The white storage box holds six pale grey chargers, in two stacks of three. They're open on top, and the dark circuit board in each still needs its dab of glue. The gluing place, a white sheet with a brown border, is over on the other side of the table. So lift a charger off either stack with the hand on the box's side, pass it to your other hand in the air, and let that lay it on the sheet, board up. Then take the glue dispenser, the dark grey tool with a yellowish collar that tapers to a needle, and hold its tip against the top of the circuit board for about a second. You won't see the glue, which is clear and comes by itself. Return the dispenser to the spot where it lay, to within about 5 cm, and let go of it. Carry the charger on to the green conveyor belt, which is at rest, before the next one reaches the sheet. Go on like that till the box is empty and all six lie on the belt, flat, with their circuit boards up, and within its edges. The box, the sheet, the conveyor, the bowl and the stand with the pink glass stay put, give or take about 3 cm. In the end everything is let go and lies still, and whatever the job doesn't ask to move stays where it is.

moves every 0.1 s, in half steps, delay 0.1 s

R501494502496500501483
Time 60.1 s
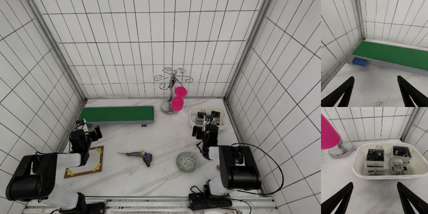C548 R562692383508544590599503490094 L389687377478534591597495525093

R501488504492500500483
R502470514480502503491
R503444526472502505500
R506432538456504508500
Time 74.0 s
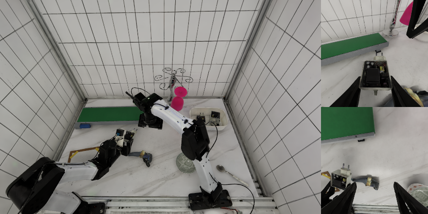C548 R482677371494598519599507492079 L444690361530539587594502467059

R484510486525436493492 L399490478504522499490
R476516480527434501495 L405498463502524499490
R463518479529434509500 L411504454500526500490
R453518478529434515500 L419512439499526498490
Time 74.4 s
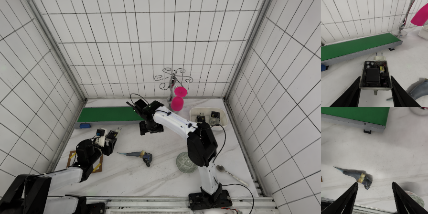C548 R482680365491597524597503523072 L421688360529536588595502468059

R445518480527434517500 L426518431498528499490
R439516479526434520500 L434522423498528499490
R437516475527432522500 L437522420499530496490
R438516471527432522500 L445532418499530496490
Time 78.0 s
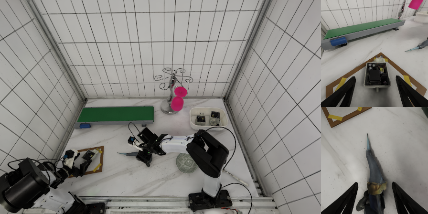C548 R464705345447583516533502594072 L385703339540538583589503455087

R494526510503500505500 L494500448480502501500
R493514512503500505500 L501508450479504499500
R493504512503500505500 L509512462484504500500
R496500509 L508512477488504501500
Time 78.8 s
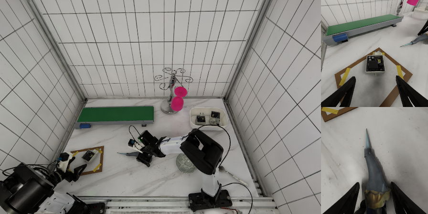C548 R463710346446582517532502595065 L383701331541545579588501453087

R503502505500502500466 L495508497
R501500504500502500468 L495506497
R500500500500500500481 L498504499
R500500500500500500481
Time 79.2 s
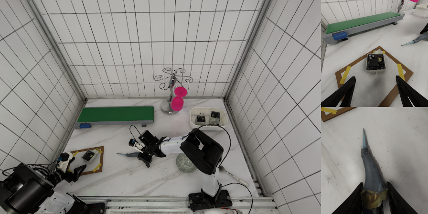C548 R464710346445582517532502595050 L383701331540547579589501454087

R500486500500500500481
R500472500
R494430500
R489390499
R452360490499500496490
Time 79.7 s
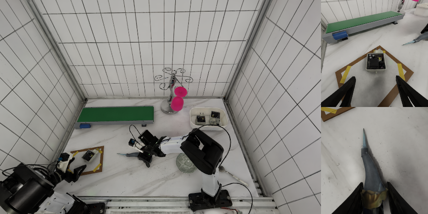C548 R464709346447583516533503595050 L382702331540547579589501454087

R412342488501502498490
R374362478500502494490
R364404464497502488490
R384468463492506477490
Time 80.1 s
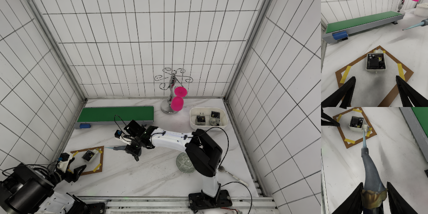C548 R447686345445582516530501595050 L382702331540547579589501454087

R408502465490510472490
R431506473491510475490
R441494483495510483490
R464482489499510490490
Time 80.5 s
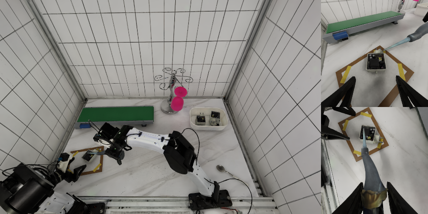C548 R428688340455588511529503596050 L382702331540547579589502454087

R478476494503508495490
R492476494503506497490
R497474497504506499490
R496474499504504501490
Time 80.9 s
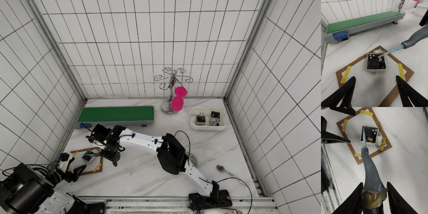C548 R424689339459591510531503595050 L382702331540547579589502454087

R494472500505504503490
R490470501505504505490
R490472501505504505490
R490474501503502505490
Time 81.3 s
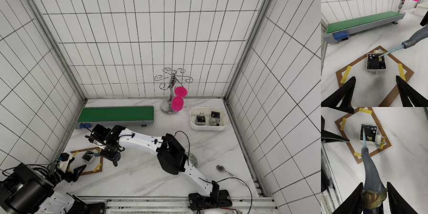C548 R425689339460591511532503595050 L382702331540547579589502454087

R494484500
R498492501
hold
hold
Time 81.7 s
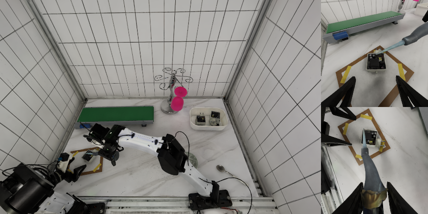C548 R423686339459590512533502594050 L382702331540547579589502454087

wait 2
R498506501
R499514502499500498490
R497526503498500494490
R497538503498500492490
R497542503497500490490
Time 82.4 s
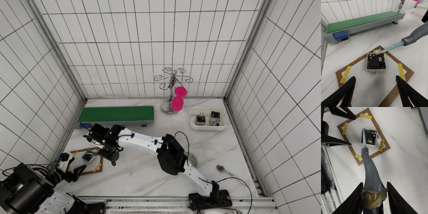C548 R423687339459590512533502594050 L382702331540547579589502454087

R502542501497500490490
R502532501498500492490
R502524501
R501518502
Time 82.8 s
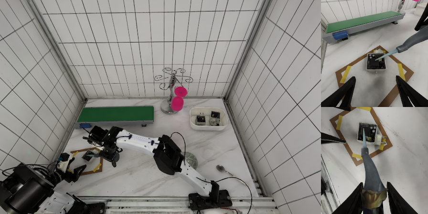C548 R423693339463592511533502594050 L382702331540547579589502454087

R501518502
R501518502
R502520501
R502524501
R502526501
R504526501
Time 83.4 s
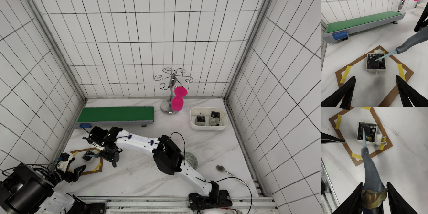C548 R423693339463592511533502594050 L382702331540547579589502454087

R504522501
R504518501
R502516501
R502516501
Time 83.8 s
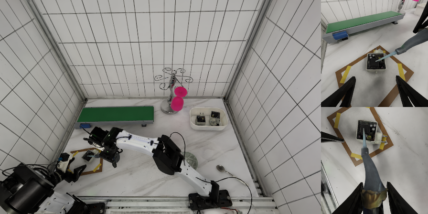C548 R423695339463592511533502594050 L382702331540547579589502454087

R504514501
R502510501
R502506501
R506504498
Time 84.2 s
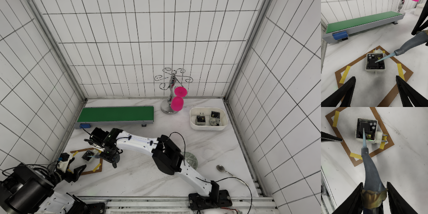C548 R423696339463592511533502594050 L382702331540547579589502454087

R506502498
R506502498
R506502498
R506502498
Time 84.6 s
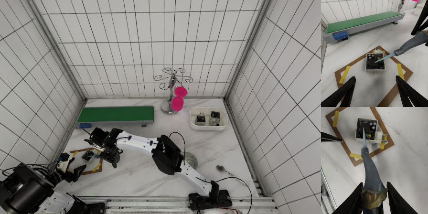C548 R422696339463592511533502594050 L382702331540547579589502454087

R506502498
R506502498
R506502498
R506502498
R506506498
R508510500
R508514500
R508516500
R508512500
R506510500
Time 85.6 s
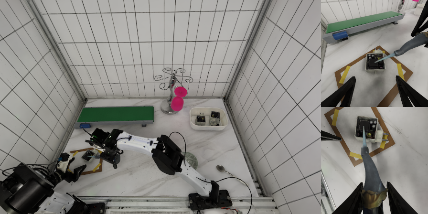C548 R423697339463592511533502594050 L382702331540547579589502454087

R506506500
R506504500
R507502502
R505500503
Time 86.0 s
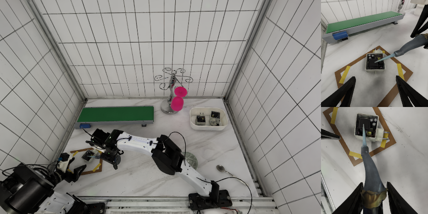C548 R423698339463592511533502594050 L382702331540547579589502454087

R504498501
R504498501
R504498501
R504498501
hold
R504498501
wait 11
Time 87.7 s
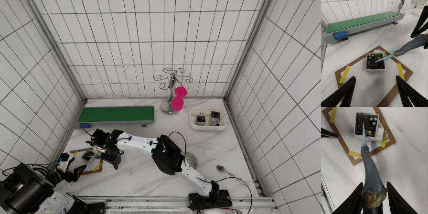C548 R423699339463592511533502594050 L382702331540547579589502454087

R498490501501500502490
R498480499502500506490
R502452499505500517490
R502424501508500529490
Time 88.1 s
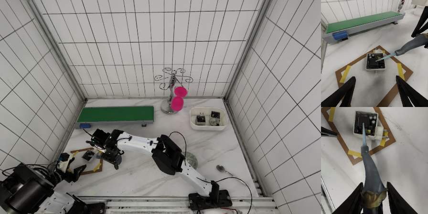C548 R425699339465593511533501594050 L382702331540547579589502454087

R537430513508498531490
R555440527507498535490
R582460542507498535490 L504498507493500504490
R591474552507496535490 L507498512485500506490
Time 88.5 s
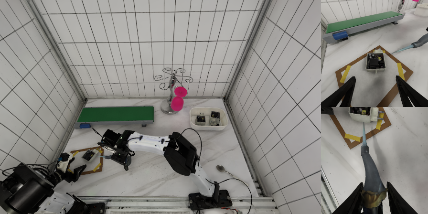C548 R442696338466593513535499594050 L382702331540547579589501454085

R581486549507492535490 L513496524473500516494
R567490542507488535490 L513496532463498522500
R523506533509484535490 L508498537454496529500
R490520525509484535490 L496498538450490530500
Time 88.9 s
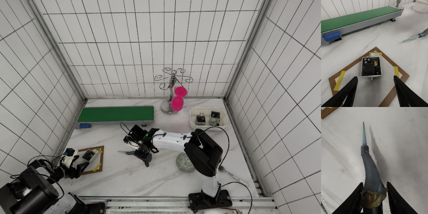C548 R468701344467593515540500592050 L388700334542557571586500450078

R456524520509484535490 L488498539449486532500
R440520514509484533490 L487500535449484532500
R432510516507488533490 L486504526454484531500
R436512515506488529490 L485510521460484527500
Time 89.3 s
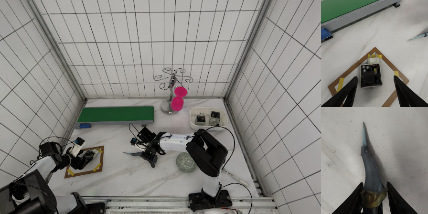C548 R473707345464592515538499593050 L391699340536573558585499448078

R443512511503490526490 L482522509468484521500
R447508510502490522490 L481526505478486518500
R452504507501492520523 L479516506488490516500
R454502506501492518523 L480504510495494514500
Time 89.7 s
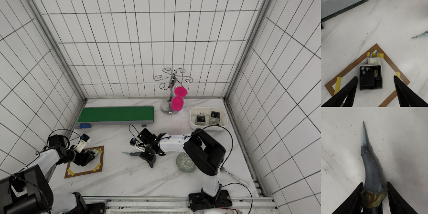C548 R470709346460590517537499593052 L392702342528585544588496452078

R458500505499492519518 L480496512499496513500
R461504502498492515500 L483494513501498512500
R463504502498492515500 L483494513501498512500
R465504499498492515500 L485492512503498512500
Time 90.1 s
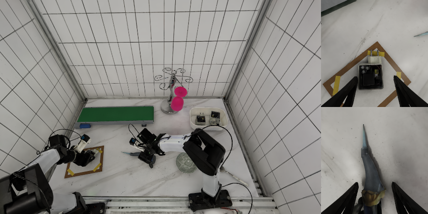C548 R469709347458589518536499593071 L391703341527586543588496454078

R468502503497492513500 L487492512503498510500
R474498503499494511500 L490494511502498508500
R482496503500496508500 L492494510503500505500
R486490504502498506500 L496496507
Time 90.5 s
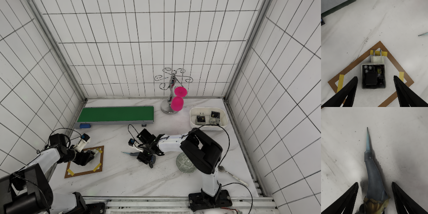C548 R466711346454587515534502594071 L390702342523587543589499454078

R491490506 L499498502
R497494505
R499496504
hold
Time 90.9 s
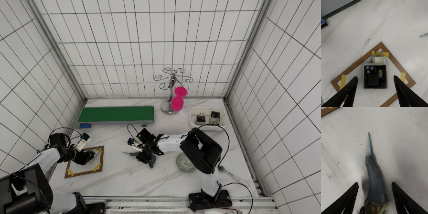C548 R464710346451586515533502594071 L389702343522587544589500454078

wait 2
R502486499 L502510499
R502470499 L502520501
R504430499 L502534501
R508392498 L505548497
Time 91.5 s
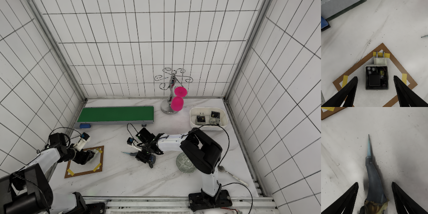C548 R464708347452586515533502594071 L389702344521587545589502454078

R549374505499514498500 L507548494
R592380512495528495500 L505540497
R645430517489544489507 L504526499
R674474524481556484507 L503518497
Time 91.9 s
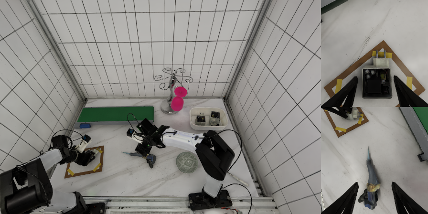C548 R468688350449584519538501592072 L389708344522587545589501454078

R686504521479562483500 L504516493498500499494
R688518514477564483500 L506516490498500499494
R684516513479564485500 L508516490495500497493
R678508514482564486500 L507516488
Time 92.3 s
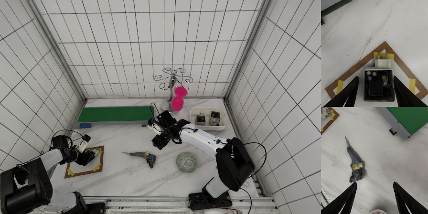C548 R495685357460588527565506576077 L388708345521586546589502455071

R675506513482564486500 L506512490495500497474
R675508511480564487500 L506510492498500499476
R676510507480564487500 L503506495498500501486
R673508505480564487500 L503506495498500501486
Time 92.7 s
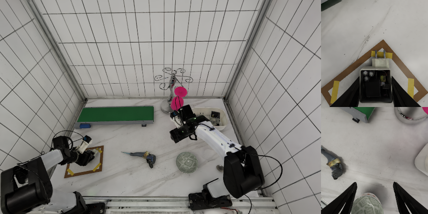C548 R523684364474591533587507549077 L389709344522587545589501454059

R667500511480562489500 L503490495498500501486
R662494518483560490500 L503474497
R656496535483558490500 L500430506
R650502542481556493500 L496386516500496500490
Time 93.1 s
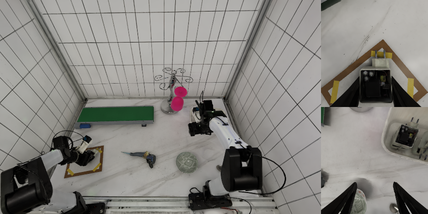C548 R550683370488593533598506517077 L389709343522587544589500454059

R638504560483552492500 L478364564504488501490
R627502573486550493500 L468368598504478501490
R611502590486546495500 L461414624501470498490
R599502600487542497500 L456456636497464495490
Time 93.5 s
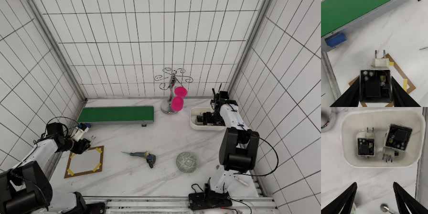C548 R573683384499595531599504490077 L386690356519585549591504458059

R579506603487538499500 L449480642497458495490
R563508597487534499500 L443476652501456498490
R544516573485528500500 L440464661506456500490
R533524553482524501500 L437458666509456502490
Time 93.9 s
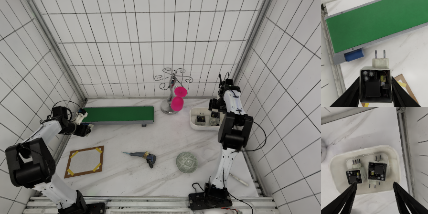C548 R586682408505595532596504474077 L379689379513587548596501473059

R520534513478520502500 L439462659509458502490
R512540491478516502500 L444468646506458500490
R504536468478512502500 L456496607498466499490
R505522472484508500500 L466522573491472498490
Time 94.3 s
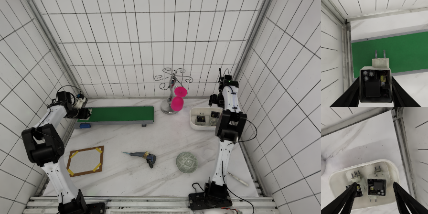C548 R589684416506595529595504468077 L372686403504585553599503489059

R507512480487506499500 L479534530489480497490
R508510483489506499500 L488532507489486499490
R507514481489506499500 L494510500494492500490
R507518480489506499500 L493488506
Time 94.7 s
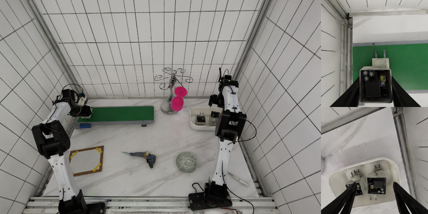C548 R589685415505596526594504467077 L368693411500588548600500500059

R506518482491506498500 L492482510
R505516486491504498500 L493480512505496503490
R501510489494502500500 L493482512505496503490
R501502496 L494484510
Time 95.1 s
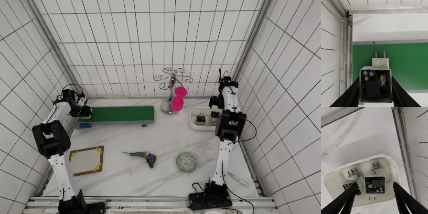C548 R590687412506597522593502465077 L368692411499588547600500501059

L495492505
R501496504 L497498503
R501496504
R501496504
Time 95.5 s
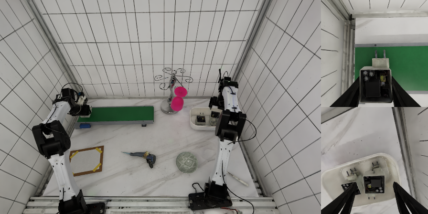C548 R590688412506598521593502464077 L368691412498587549600501502059

R501496504
R501496504
hold
hold
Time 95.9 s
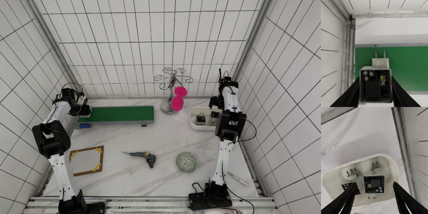C548 R590687412506597521593502464077 L367691412498587549600501502059

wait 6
R498510499498498501500 L500508500
R495520495494494502500 L501518502
R493532496492494502500 L501524502
R492544494488494503500 L499532504
R492548494488494503500 L501532502
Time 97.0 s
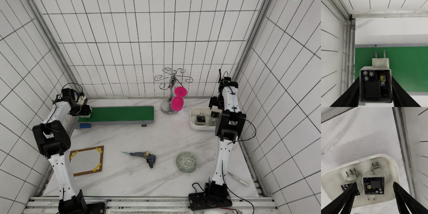C548 R590689412506598520594502465077 L367692413498587549600501502059

R492550494489494505500 L501530502
R493540496491496505500 L500522500500500500514
R495534495491496505500 L501514502500500500514
R495524495494496502500 L500512500500500500512
